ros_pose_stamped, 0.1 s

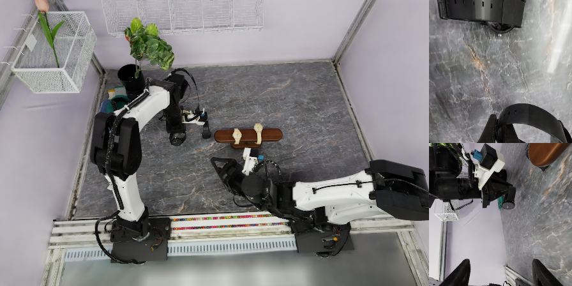R 162 35 156, 69 67 -27, -15 -24 -96, 65. L 354 175 69, 3 -2 -100, -100 -7 -3, 6. Camera -110 40 841, 46 0 -89, -4 -100 -2
right_pose: {position: {x: 0.1616, y: 0.0348, z: 0.1560}, orientation: {x: -0.745, y: 0.284, z: -0.254, w: 0.547}}
right_gripper: {position: 0.0649}
left_pose: {position: {x: 0.3537, y: 0.1749, z: 0.0685}, orientation: {x: -0.732, y: 0.681, z: -0.019, w: 0.003}}
left_gripper: {position: 0.0060}

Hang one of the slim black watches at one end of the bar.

right_pose: {position: {x: 0.1641, y: 0.0377, z: 0.1659}, orientation: {x: -0.703, y: 0.319, z: -0.270, w: 0.576}}
right_gripper: {position: 0.0651}
left_pose: {position: {x: 0.3071, y: 0.1448, z: 0.1151}, orientation: {x: -0.831, y: 0.555, z: 0.008, w: -0.045}}
left_gripper: {position: 0.0000}
